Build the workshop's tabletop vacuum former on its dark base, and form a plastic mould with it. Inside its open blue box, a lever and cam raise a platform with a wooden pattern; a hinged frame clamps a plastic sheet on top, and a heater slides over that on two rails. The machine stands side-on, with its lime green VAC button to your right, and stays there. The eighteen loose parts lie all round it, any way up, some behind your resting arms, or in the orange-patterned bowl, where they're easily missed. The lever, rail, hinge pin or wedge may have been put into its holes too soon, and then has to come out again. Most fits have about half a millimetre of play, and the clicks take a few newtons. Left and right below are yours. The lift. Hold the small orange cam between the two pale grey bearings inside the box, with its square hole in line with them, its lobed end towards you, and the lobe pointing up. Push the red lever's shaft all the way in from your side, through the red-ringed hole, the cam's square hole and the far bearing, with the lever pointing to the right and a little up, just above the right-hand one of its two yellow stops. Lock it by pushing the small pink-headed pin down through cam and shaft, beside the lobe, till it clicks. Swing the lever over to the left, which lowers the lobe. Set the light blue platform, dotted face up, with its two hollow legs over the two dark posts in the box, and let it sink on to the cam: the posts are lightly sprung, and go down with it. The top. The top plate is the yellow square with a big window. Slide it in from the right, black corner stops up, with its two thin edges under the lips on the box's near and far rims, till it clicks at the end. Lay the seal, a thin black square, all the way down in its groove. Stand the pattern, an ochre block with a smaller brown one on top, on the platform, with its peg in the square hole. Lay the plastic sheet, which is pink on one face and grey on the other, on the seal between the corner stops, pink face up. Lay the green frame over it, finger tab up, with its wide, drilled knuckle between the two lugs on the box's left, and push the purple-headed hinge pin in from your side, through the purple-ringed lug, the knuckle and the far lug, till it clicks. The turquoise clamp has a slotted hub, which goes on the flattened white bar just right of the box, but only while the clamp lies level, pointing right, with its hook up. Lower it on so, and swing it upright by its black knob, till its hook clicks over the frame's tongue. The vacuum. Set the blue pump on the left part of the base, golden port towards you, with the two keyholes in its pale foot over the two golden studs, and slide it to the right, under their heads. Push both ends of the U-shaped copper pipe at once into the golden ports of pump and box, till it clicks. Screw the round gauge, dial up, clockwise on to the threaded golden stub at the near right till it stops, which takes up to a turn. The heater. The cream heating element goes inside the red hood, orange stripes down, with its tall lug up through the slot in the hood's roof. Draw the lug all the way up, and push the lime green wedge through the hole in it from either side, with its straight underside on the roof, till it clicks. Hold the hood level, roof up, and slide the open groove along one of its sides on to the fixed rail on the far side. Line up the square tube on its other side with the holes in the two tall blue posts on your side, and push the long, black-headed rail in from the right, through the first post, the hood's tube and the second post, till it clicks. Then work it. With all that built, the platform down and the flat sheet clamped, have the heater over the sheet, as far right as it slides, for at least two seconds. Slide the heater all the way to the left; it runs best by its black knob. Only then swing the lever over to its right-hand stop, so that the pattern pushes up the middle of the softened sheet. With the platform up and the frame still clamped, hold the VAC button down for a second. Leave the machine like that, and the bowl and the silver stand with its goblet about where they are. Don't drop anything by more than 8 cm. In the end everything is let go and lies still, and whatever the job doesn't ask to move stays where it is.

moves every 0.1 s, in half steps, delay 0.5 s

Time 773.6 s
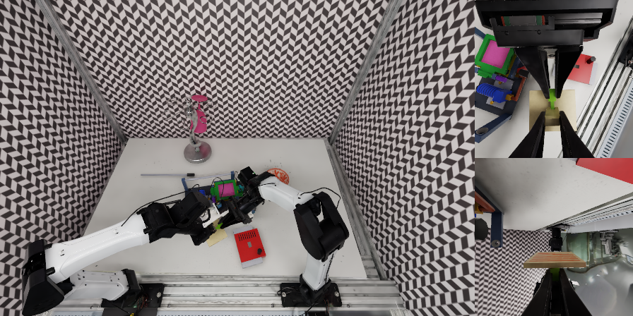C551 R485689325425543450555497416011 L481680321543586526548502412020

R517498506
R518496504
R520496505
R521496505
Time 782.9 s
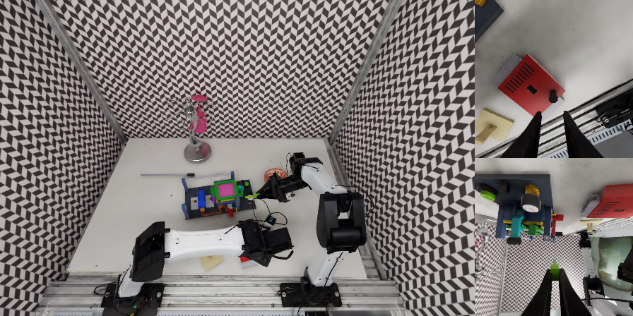C551 R519685354413547487516503401012 L521698308512597522586501449032

L500508500
L501520503
L504530506
L502542505
L502550505
L502540507
L504534508
L504530508
L502532507
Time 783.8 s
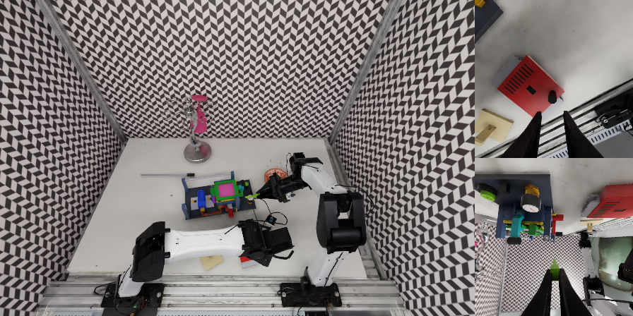C551 R519685354413547487516503401012 L521699308513597522586500449032

L498530506
L498530506
L500528506
L500530506
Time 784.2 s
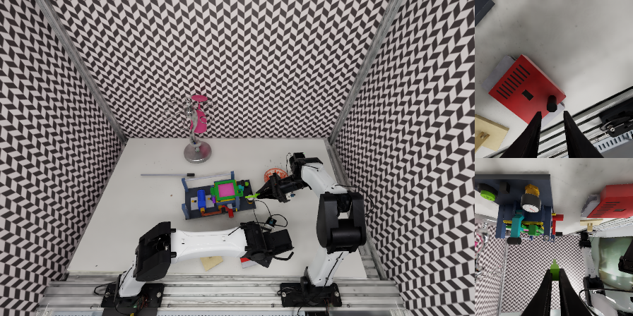C551 R519685354413547487516503401012 L522703308512597522586501449032

L498530506
L496526505
L497520503
L497516503
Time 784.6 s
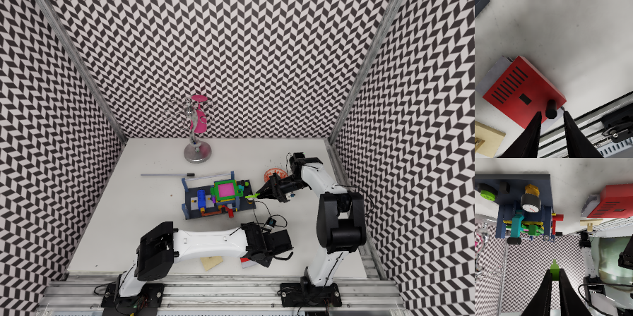C551 R519685354413547487516503401012 L522706309512597522586500449032

L496516501
L496516501
L496516501
L496512501
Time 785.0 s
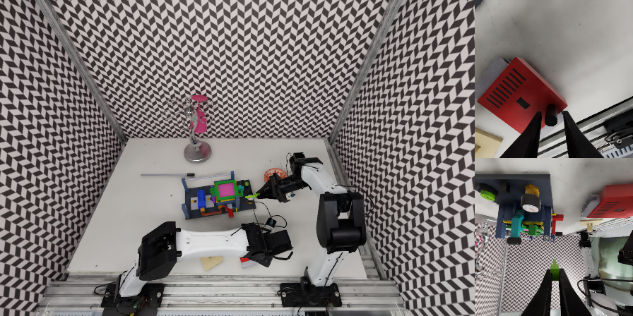C551 R519685354413547487516503401012 L523708309512597522586500450032

L497508501
hold
hold
hold
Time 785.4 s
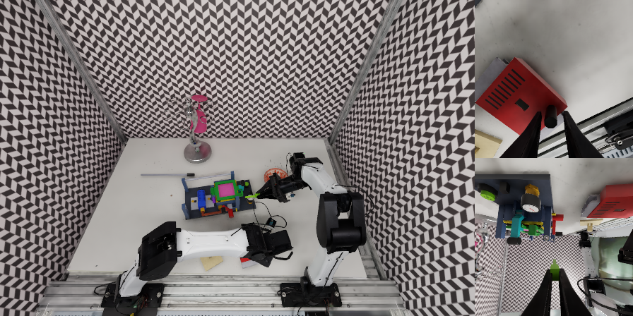C551 R519685354413547487516503401012 L523709309512597522586501449032

L501500498500502500494
L499500497500502500494
hold
hold
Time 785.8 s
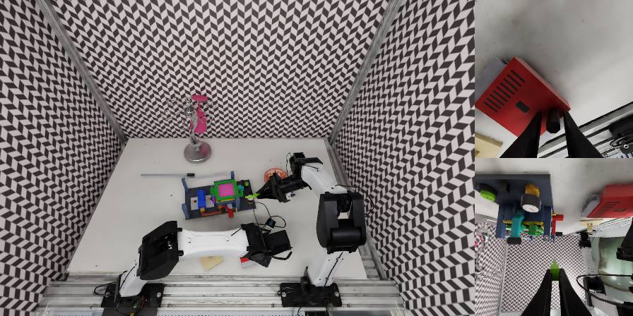C551 R519685354413547487516503401012 L522710310512597522586501449032

L503496499
L503496499
L503496499500500500493
L503496499500500500493
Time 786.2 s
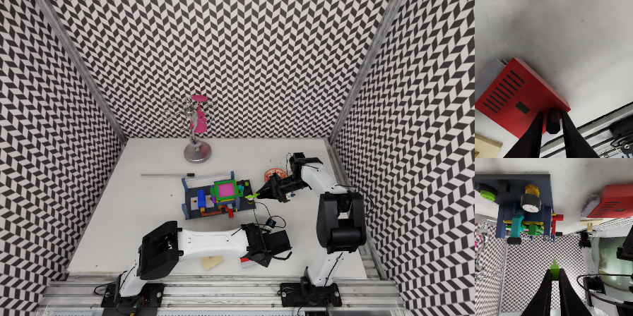C551 R519685354413547487516503401012 L522710310512597522585501448027

L503496499
L503496499
L502496501
L504496501
L504496501501500498494
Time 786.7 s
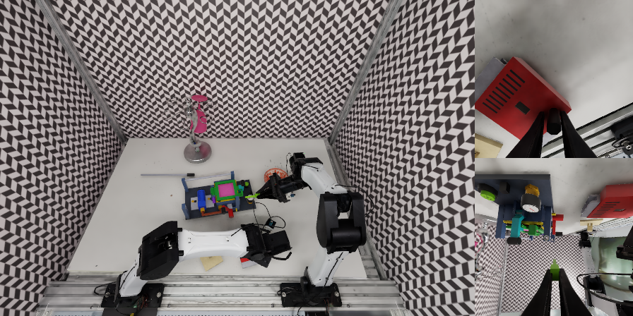C551 R519685354413547487516503401012 L522710310512597522585502448022

L504496499501500498494
L504498501
hold
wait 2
L502498501500500500492
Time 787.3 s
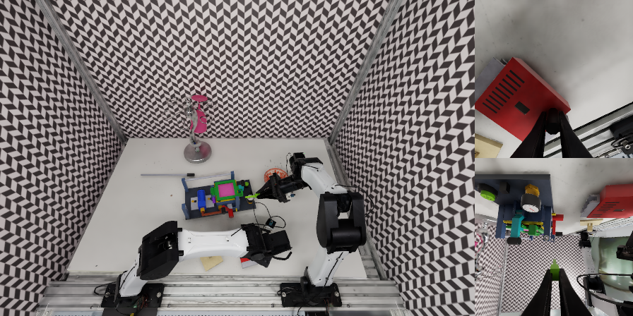C551 R519685354413547487516503401012 L522710310512597522585501448017

L500498500500500500492
L500500500500500500492
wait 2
L498482499
L498462499
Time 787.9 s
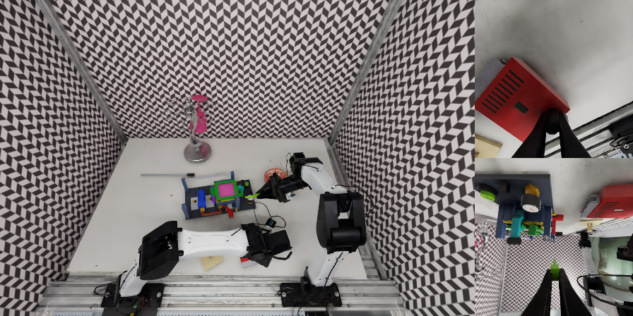C551 R519685354413547487516503401012 L522710310512597522585501448016

L499444497
L498434495
L492432493
L487430495
L487446495
L485462495
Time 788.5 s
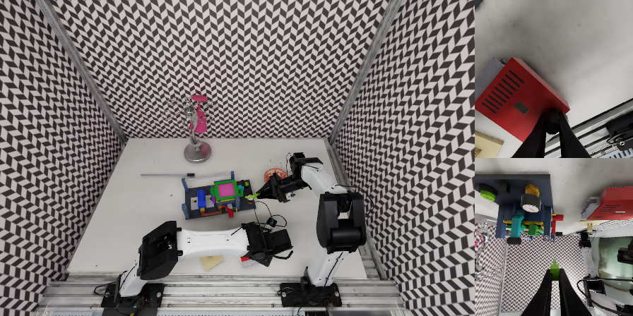C551 R519685354413547487516503401012 L523707310513597522585501448016

L485476495
L489480496
L493478496
L495478496
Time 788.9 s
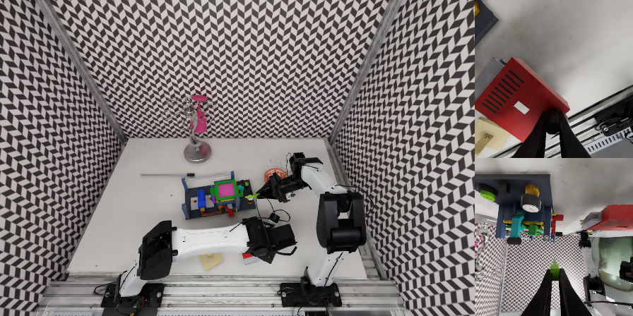C551 R519685354413547487516503401012 L524699310513597522585501448016

L497478497
L499480497
L501484498
L501492498
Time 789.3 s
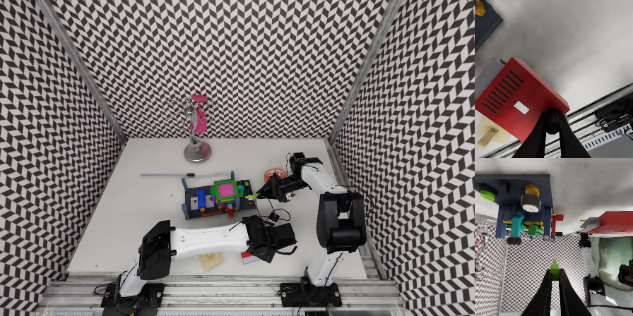C551 R519685354413547487516503401012 L523698310511597522585502448016

hold
hold
hold
hold
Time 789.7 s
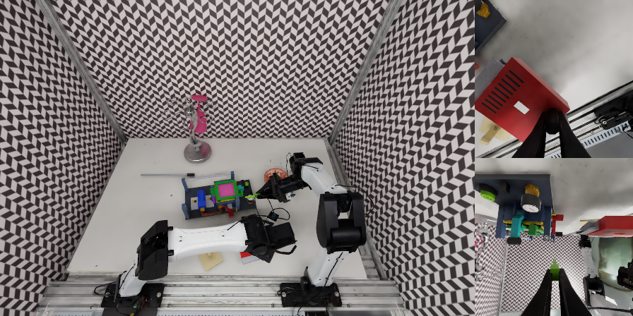C551 R519685354413547487516503401012 L522696310512597522585502448016

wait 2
L475498498499496502490
L451492494499490502490
L425490489499486502490
L417484490501482498490
L424486493501482496490
L425494496501480496490
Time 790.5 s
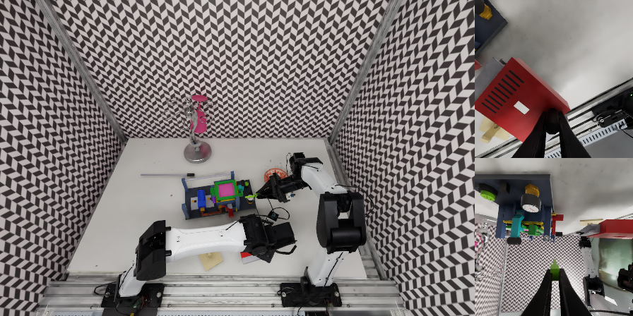C551 R519685354413547487516503401012 L522695310512597522586501448016

L425504498503478499490
L420510500502478501490
L444508504504482499490
L449510506504484499490
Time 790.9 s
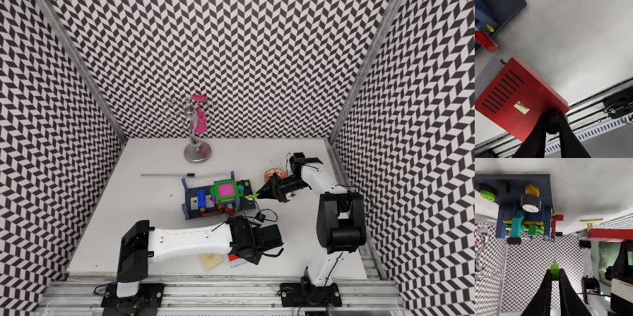C551 R519685354413547487516503401012 L510693307509597521588502453016

L454512505504486499490
L450516504504486501490
L456512506504488501490
L466510507504488501490
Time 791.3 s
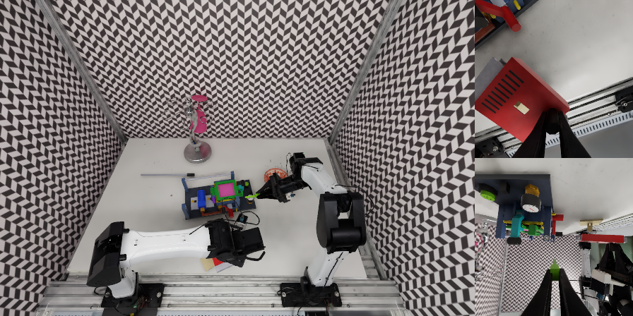C551 R519685354413547487516503401012 L497692305508597521592501461016

L473516510504490501490
L478520509503492503490
L480522508503494503490
L482522509504494501490
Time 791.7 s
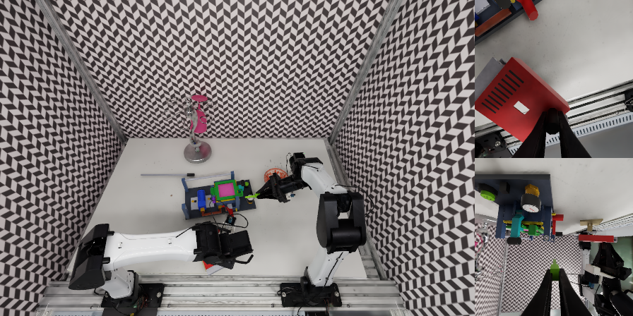C551 R519685354413547487516503401012 L490693304507597522594501467016

L482520509504494501490
L484518509504494501490
L488514511506496502490
L492512510506496502490
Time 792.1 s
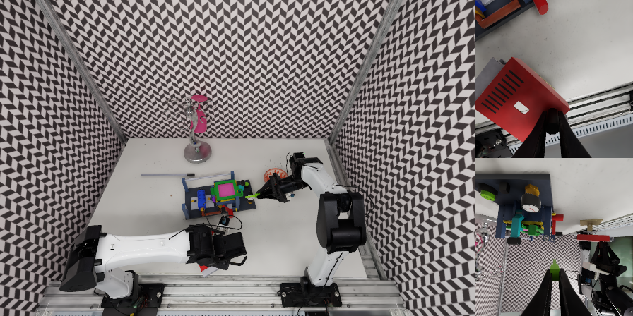C551 R519685354413547487516503401012 L486694303507597522595500470016

L494510511
L494510511
L492510510
L492510510
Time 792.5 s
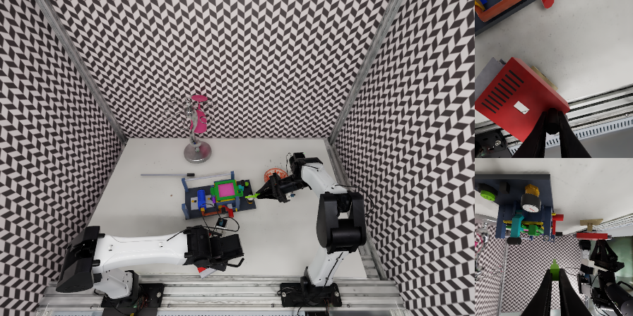C551 R519685354413547487516503401012 L484696303507597522596500471016

L493508508
L497504508
L499502504
hold
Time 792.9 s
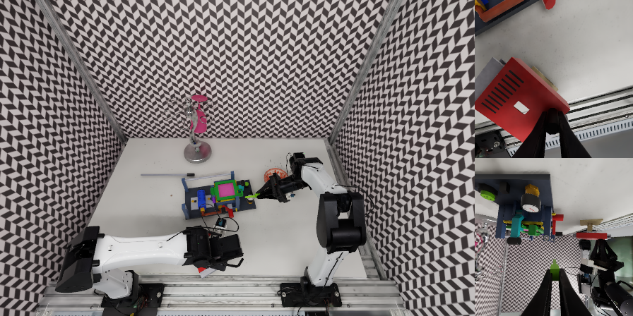C551 R519685354413547487516503401012 L484696303507597523596500472016

hold
hold
hold
hold
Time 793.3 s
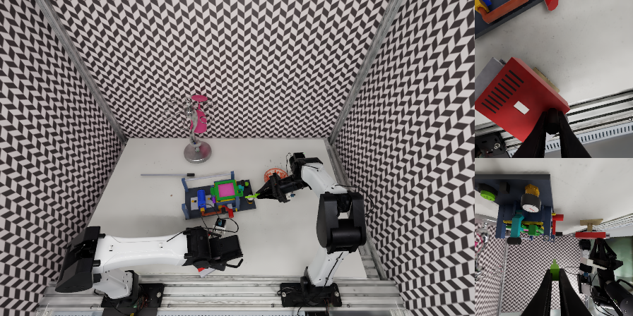C551 R519685354413547487516503401012 L483697303506597525596501472016

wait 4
L505512498499502502490
L510518497499504502490
L510518497
L512520496
L512518496
L514518496499504497490
L511514498
L509512499
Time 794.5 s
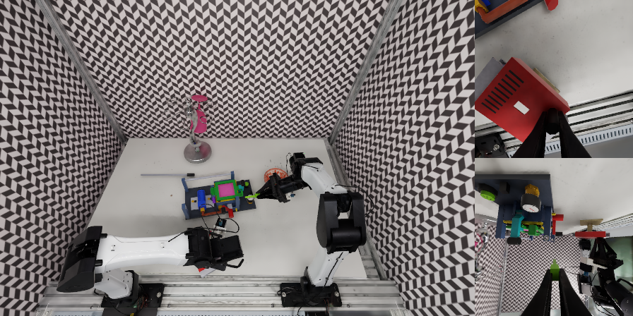C551 R519685354413547487516503401012 L484698304505597525596502472016

L508512496
L506516496
L506518496
L506514496
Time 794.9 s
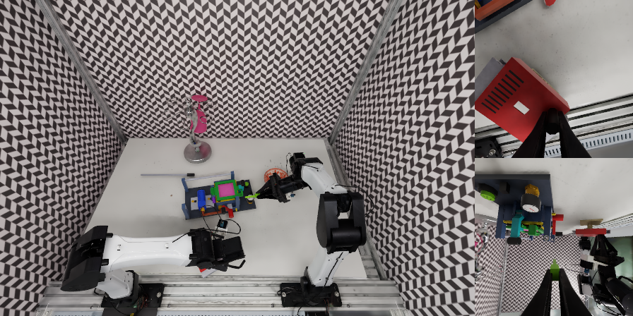C551 R519685354413547487516503401012 L485700304505597525596502472016

L506508496
L506504496
L506504496
L504504495
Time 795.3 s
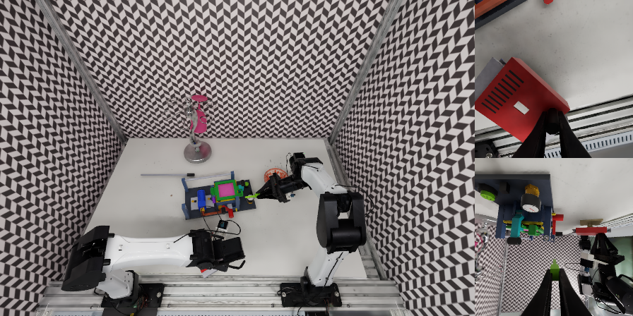C551 R519685354413547487516503401012 L485702304506597525596501472016

L504504495
L503504497
L501504496
L501502496
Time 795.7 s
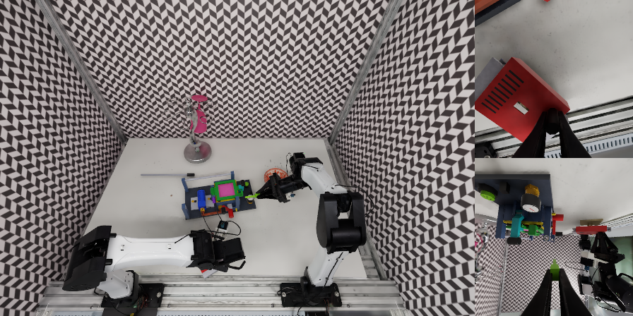C551 R519685354413547487516503401012 L485703304506597525596501472016

hold
hold
hold
L501502496
L501504496
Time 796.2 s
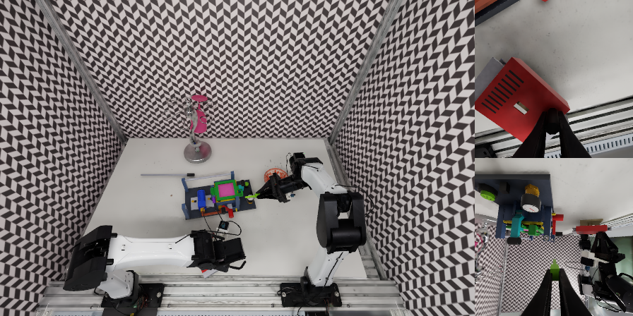C551 R519685354413547487516503401012 L485703304506597525596501471016

L501504496
L501504496
L503504497
L503506497
L501506498
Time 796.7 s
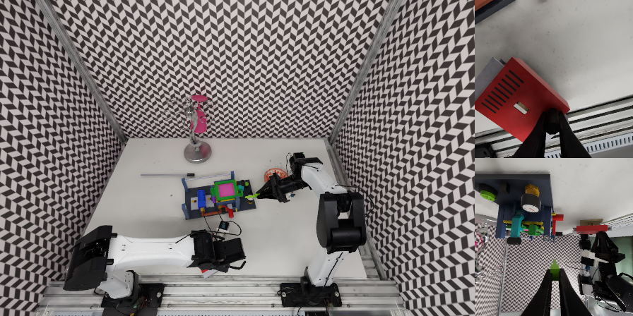C551 R519685354413547487516503401012 L486703304506597524596501471016

L500506500
L500506500
L502506501
L501508503
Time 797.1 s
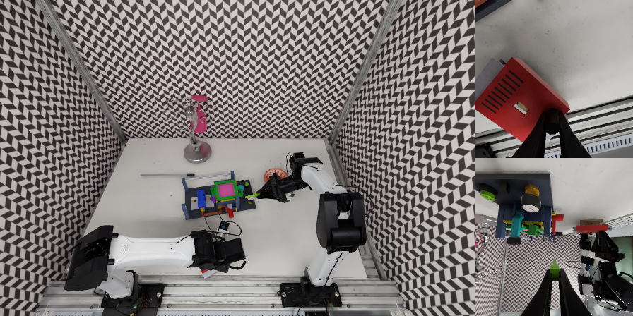C551 R519685354413547487516503401012 L486704304506597524596501471016

L501510503
L499510502
L500510500
L502506501
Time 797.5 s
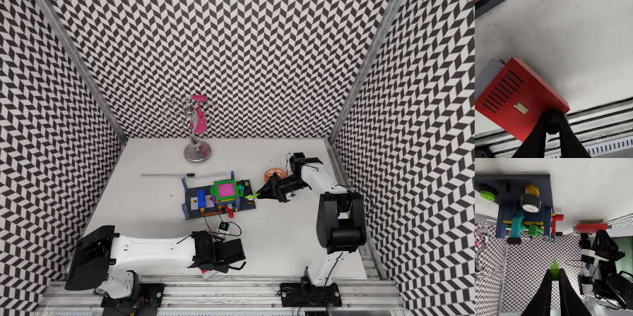C551 R519685354413547487516503401012 L485705304506597524596501471016

L501504503
hold
hold
hold
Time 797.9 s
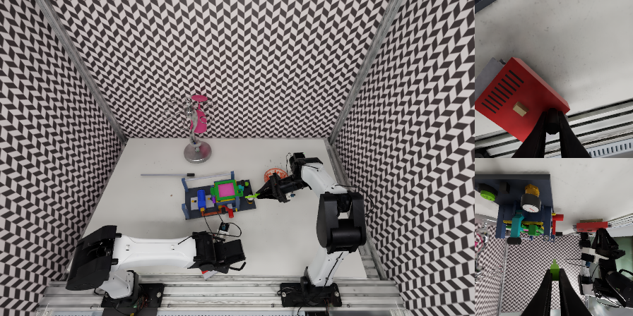C551 R519685354413547487516503401012 L485706303506597524596501471016

L500504500
L500508500
L500512500
L501514503
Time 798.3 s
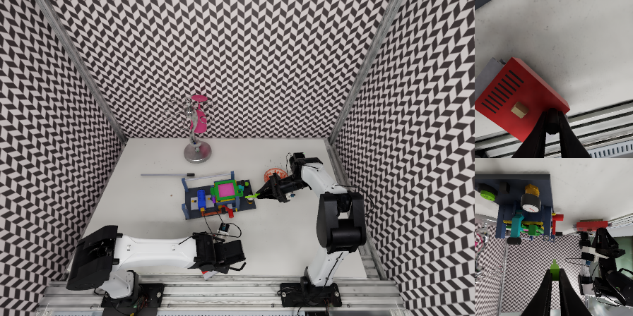C551 R519685354413547487516503401012 L486707303506597524596501471016

L501514503
L501514503
L502508501
L502504501
L502502501500498500514
L502502501502498501511
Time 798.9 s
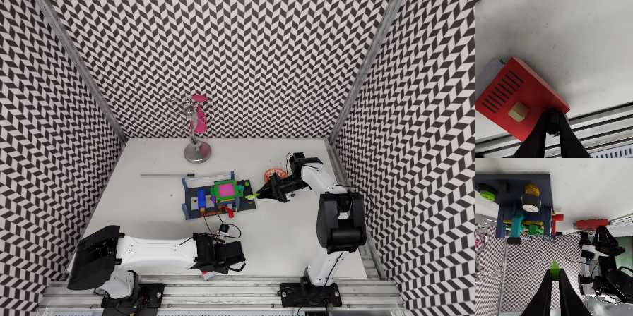C551 R519685354413547487516503401012 L485709303506597524596501471016

L500502500502498501509
hold
hold
hold
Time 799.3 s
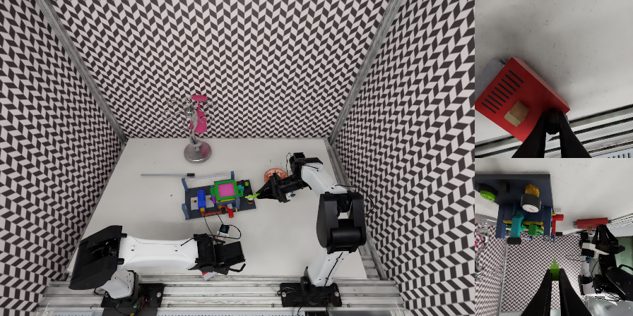C551 R519685354413547487516503401012 L485710303506597524596501470017

hold
hold
hold
hold
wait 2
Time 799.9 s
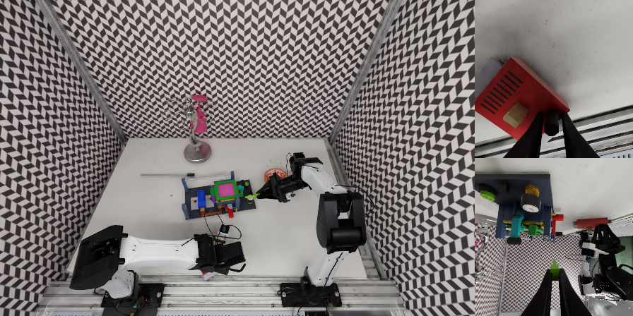C551 R519685354413547487516503401012 L485711303506597524596501471027

hold
hold
L501482498
L501464496498502499500
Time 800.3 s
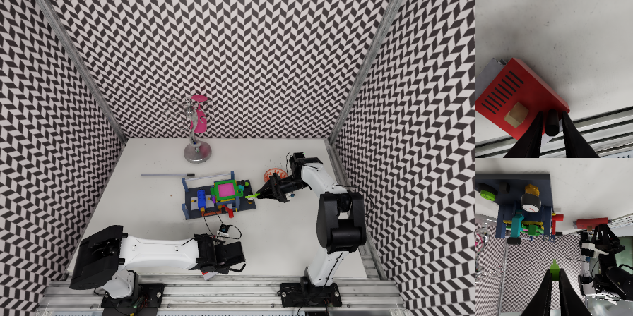C551 R519685354413547487516503401012 L485711304506597525596501472027

L498442506
L499420516
L485420539496500499500
L469430559
L457446570492502504500
L467462541492508504500
L471462536492510499500
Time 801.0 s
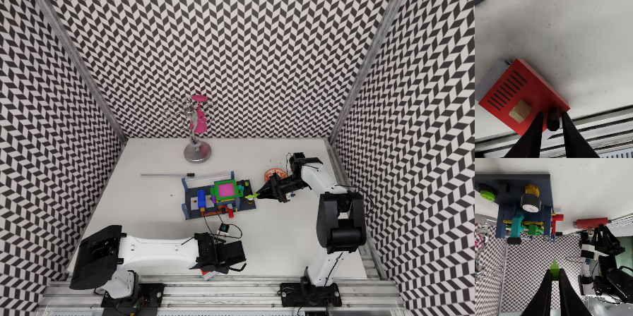C551 R519685354413547487516503401012 L485708304505597525596503472027

L467456541492512497500
L463450553493510496500
L473454542496508494500
L471456535494510494500
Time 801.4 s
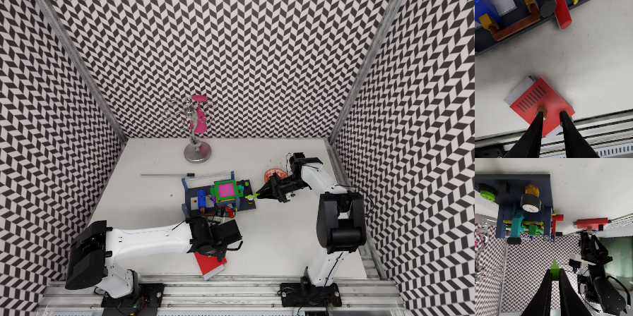C551 R519685354413547487516503401012 L481700315503597525597503476027

L464454536494512494500
L454448548494510492500
L466454537496508492500
L466454531496512492500
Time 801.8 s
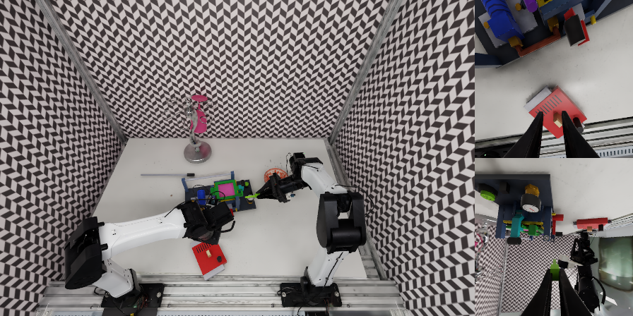C551 R519685354413547487516503401012 L475696324501597523597505477027

L461454529496512492500
L449448538497512490500
L461452529499510489500
L463452523501512490500
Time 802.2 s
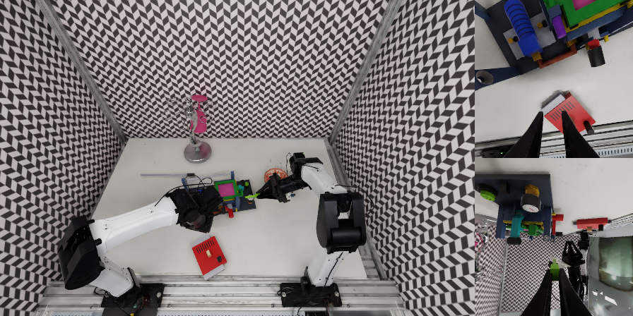C551 R519685354413547487516503401012 L467693332500598522597505477027

L457452521501512490500
L445448530501512490500
L458452524501510490500
L460452518503512491500
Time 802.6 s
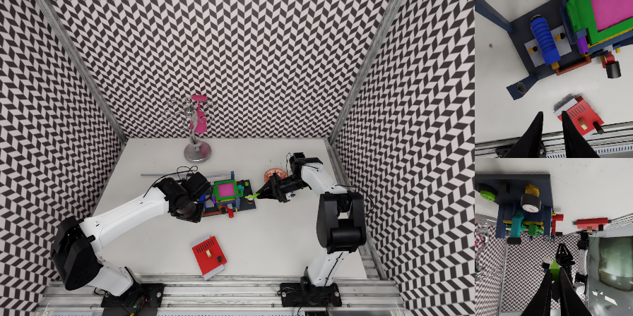C551 R519685354413547487516503401012 L459689338500598520597504478027

L453452514503512491500
L439446517504512489500
L455450514506510489500
L456450510507512492500
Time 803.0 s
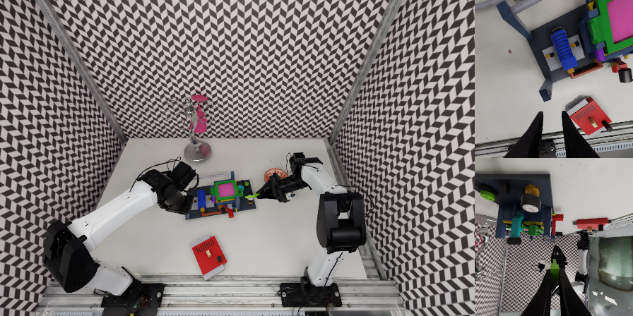C551 R519685354413547487516503401012 L450685344501598520597504478027

L454450505507514492500
L440444509507514492500
L453450507509512492500
L462452519508526494500
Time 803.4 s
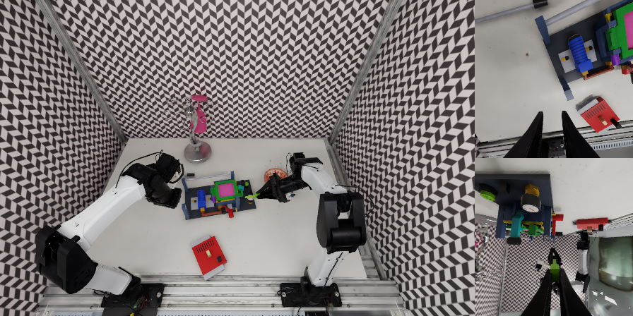C551 R519685354413547487516503401012 L439681348501598520597503478027

L464456532508538496500
L472460533506536496500
L485478544502542501500
L507494547499552502500
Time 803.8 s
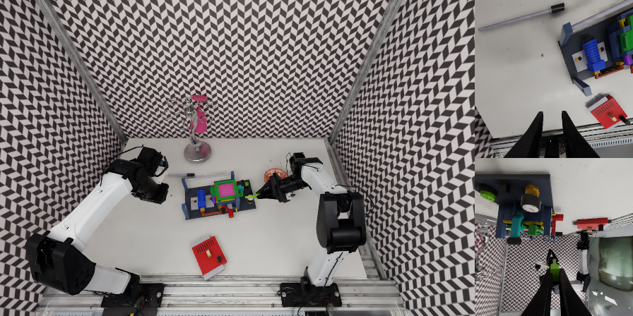C551 R519685354413547487516503401012 L429677350501598521597504478027

L513500560499560504500
L513502566499562502500
L511502567501562503500
L507504566501560503500
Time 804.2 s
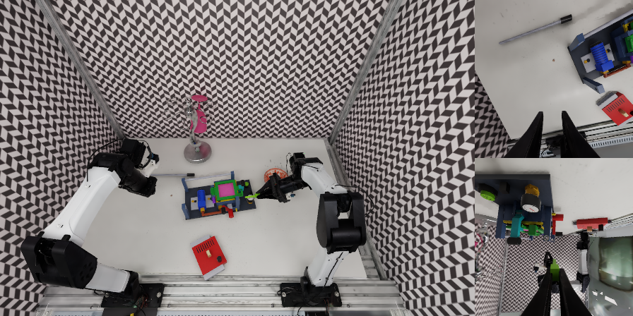C551 R519685354413547487516503401012 L420672354501597523595506469027

L506510563501560503500
L506514563500560500500
L503518565500562500500
L503522565500562500500
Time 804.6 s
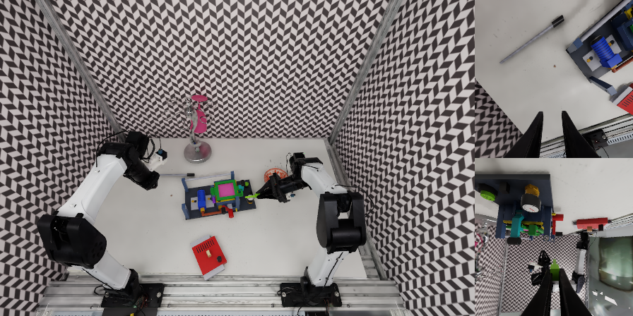C551 R519685354413547487516503401012 L421675364501598519583509446027

L503526560501562498500
L504528556499562497500
L502532556499562497500
L504534556499562497500
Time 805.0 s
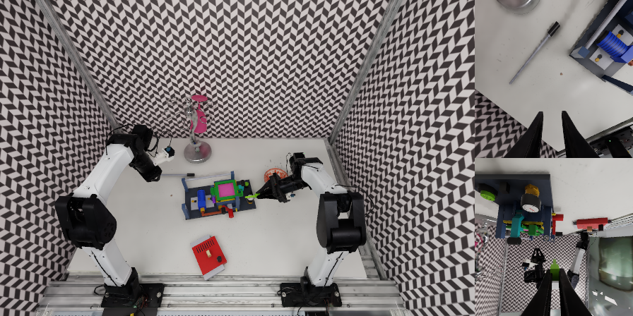C551 R519685354413547487516503401012 L420679374501599517566512426027

L503540552497562497500
L502542549498560495500
L504528531498546493500
L504526525499540491500
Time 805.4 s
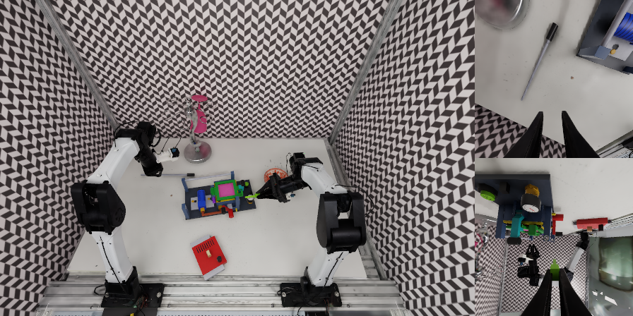C551 R519685354413547487516503401012 L419686384501599514543512411027

L507520522499536491500
L508520526501532490500
L510522520499528491500
L512520515499520489500
